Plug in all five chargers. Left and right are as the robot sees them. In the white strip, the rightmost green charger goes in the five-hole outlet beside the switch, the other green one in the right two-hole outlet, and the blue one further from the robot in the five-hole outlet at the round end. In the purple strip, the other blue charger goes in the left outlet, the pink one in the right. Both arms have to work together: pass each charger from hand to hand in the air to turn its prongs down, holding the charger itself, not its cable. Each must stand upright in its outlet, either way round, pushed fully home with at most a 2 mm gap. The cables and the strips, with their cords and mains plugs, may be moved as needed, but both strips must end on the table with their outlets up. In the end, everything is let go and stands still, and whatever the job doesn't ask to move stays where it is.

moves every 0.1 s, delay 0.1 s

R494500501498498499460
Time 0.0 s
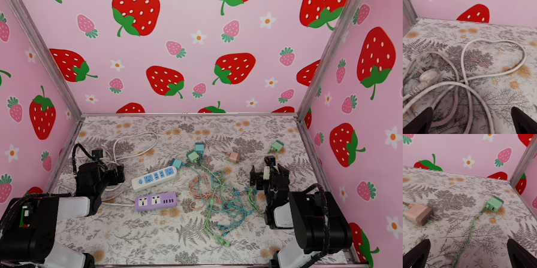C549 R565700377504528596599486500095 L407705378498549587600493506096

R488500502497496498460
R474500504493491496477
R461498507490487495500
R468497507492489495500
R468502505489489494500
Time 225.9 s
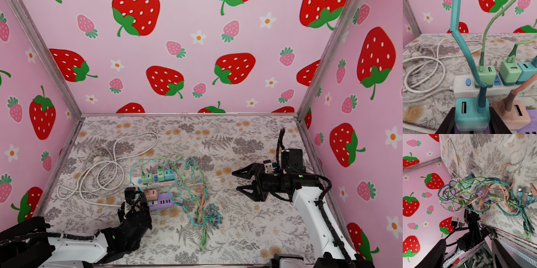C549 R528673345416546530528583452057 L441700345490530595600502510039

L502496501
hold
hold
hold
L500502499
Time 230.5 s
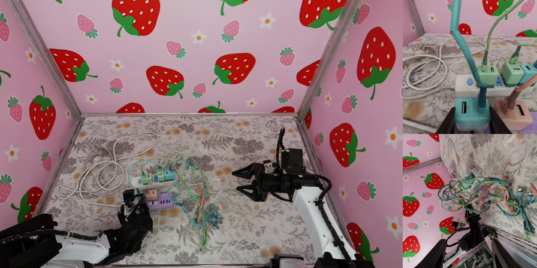C549 R528673345416546530528583452058 L441702344488528595599500513039

L500503500
L500503500
L500504500
L500505499
L499508499498501502490
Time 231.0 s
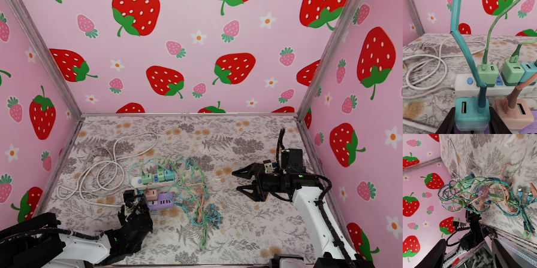C549 R528673345416546530528583452058 L441702344488527595599500513039

L499511498497501503490
L498511498497501503490
L498514496495502505490
L497517495494503506490
L496521494492504508490
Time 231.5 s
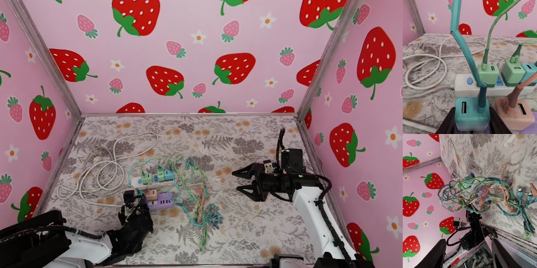C549 R528673345416546530528583452058 L441703345487526596599499513039

L495524493491504509490
L495526492489505511490
L494529491488505512490
L494529491488505512490
L494528491488505512490
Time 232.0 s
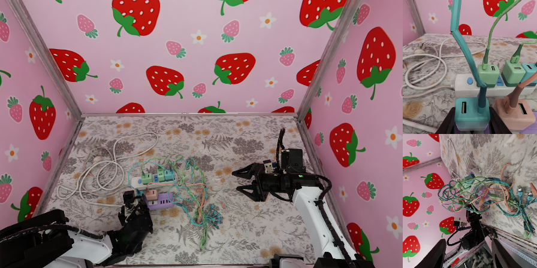C549 R528673345416546530528583452058 L441703345487526596599498514039

L495523492490504510490
L496519493491504509490
L496518494492504508490
L497514495493503507490
L498511496494502506490
L498510496495502505490
L499507498496502504490
L500504499497501503490
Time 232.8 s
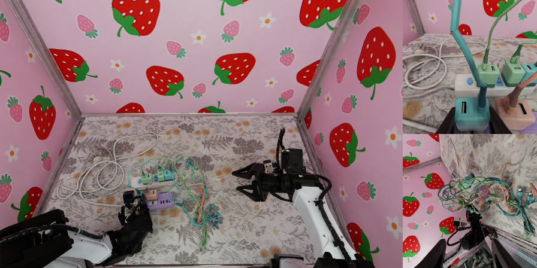C549 R528673345416546530528583452058 L441703345487526596599498513039

L500503499497501502490
L500504499497501502490
L500504499497501503490
L501505499497501503490
L501505499497501502490
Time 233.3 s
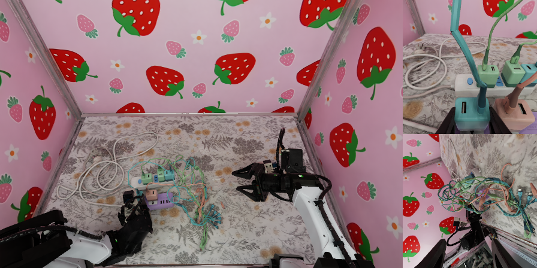C549 R528673345416546530528583452058 L441703344488526596599498513039

L500505499497501502490
L500504499497501502490
L500504499497501502490
L500504499
L500504499
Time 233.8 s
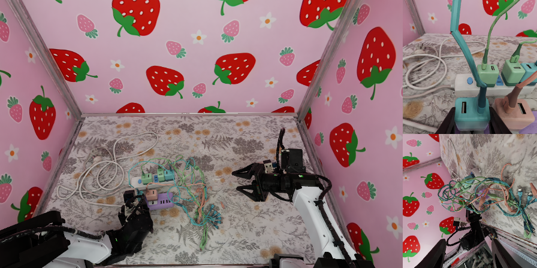C549 R528673345416546530528583452058 L441703344487527596599500513039

L500504499
L499504499
L499503499
L499503499
L499503499
L499503499
L499503499
L499503499
L499503499
L499504499
L499505499
L499506499
L499509498498501503490
L498513497497502504490
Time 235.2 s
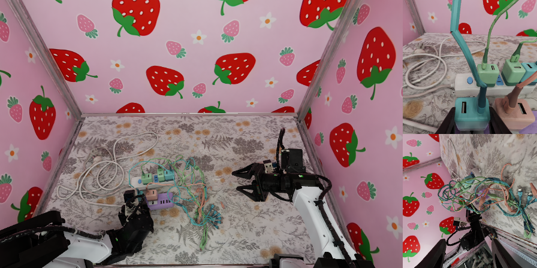C549 R528673345416546530528583452058 L441703345487527595599499514039

L497516496496502505490
L497518495494503506490
L496517495494503507490
L496520494493504509490
L495523493492504510490
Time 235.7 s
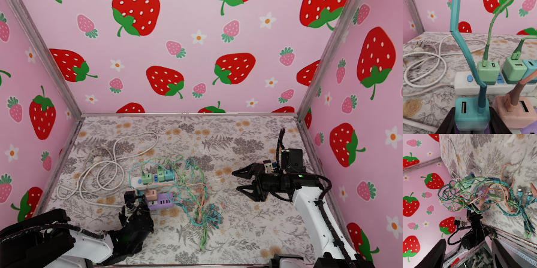C549 R528673345416546530528583452058 L441704344487527595599499513039

L494526492490505511490
L494526491490505511490
L494526491490505511490
L495522492491504509490
L496518494492504508490
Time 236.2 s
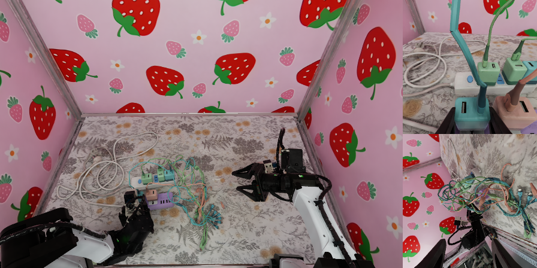C549 R528673345416546530528583452058 L441704345487527596599499514039

L496517494493504507490
L497513495494503506490
L498509496496502505490
L498508497496502504490
L499505498498501503490
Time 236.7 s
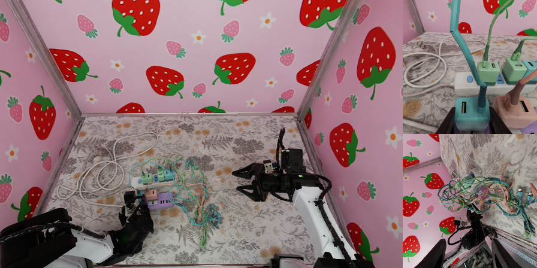C549 R528673345416546530528583452058 L441704345487527595599499513039

L500501500499501501490
L500500500
hold
hold
hold
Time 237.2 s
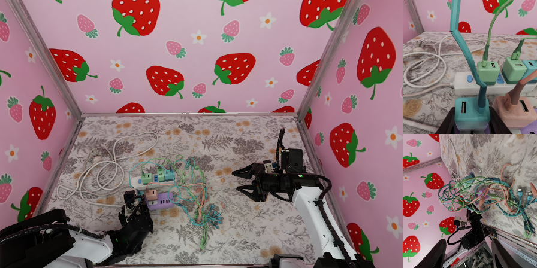C549 R528673345416546530528583452058 L441704345488528595599499513039

hold
L500500499500500501514
L500499499500500501506
L500498498500500501505
L501491498503499497500
L504485490504498495500
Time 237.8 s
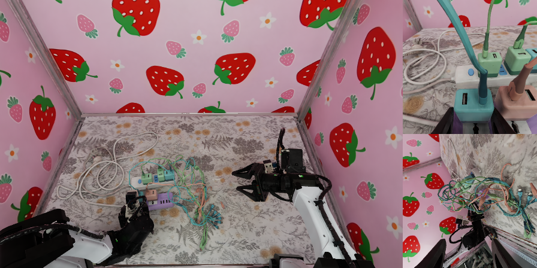C549 R528673345416546530528583452058 L440707343488532594599505510045

L505481481504497494500
L508474473504499494500
L506470472505498494500
L501471474505497495500
L496475479505495497500
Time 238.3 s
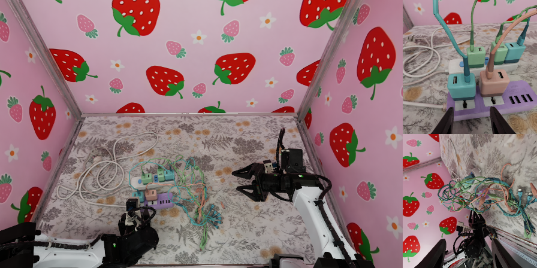C549 R528673345416546530528583452058 L445704334497536593600503503045

L495477484506495497500
L496476488507495496500
L499476491508496494500
L501476494509497494500
L504477495509498494500
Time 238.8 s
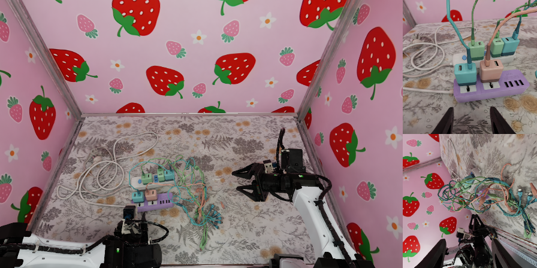C549 R528673345416546530528583452058 L444701326495539592600505503045

L506477496509499493500
L508477497509499493500
L508477497509500492500
L509478499510500493500
L509479501510500492500
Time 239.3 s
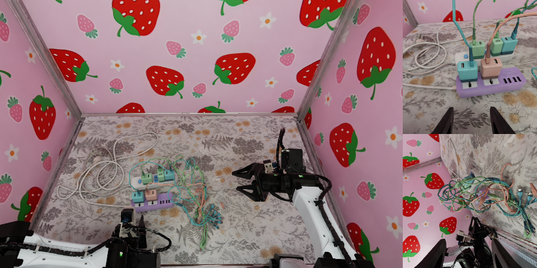C549 R528673345416546530528583452058 L443699323496540592600505503045

L510480503509499493500
L511481503509500492500
L512481503509500492500
L511482503509500492500
L511483503509501493500
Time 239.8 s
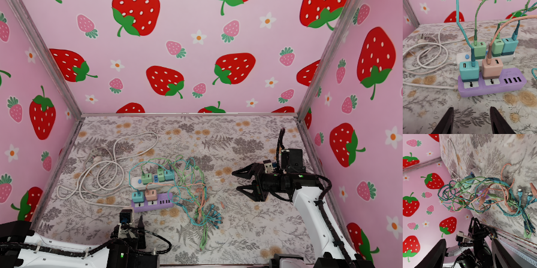C549 R528673345416546530528583452058 L443698323495539592600505504045

L510484503508501494500
L507489503507500496500
L505492502505500496500
L503495501503500498500
L501498501
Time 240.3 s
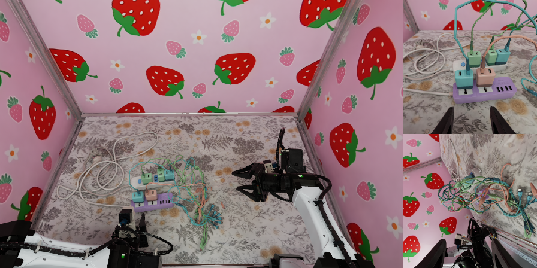C549 R528673345416546530528583452058 L445694323497532595600499503045

hold
hold
hold
hold
hold
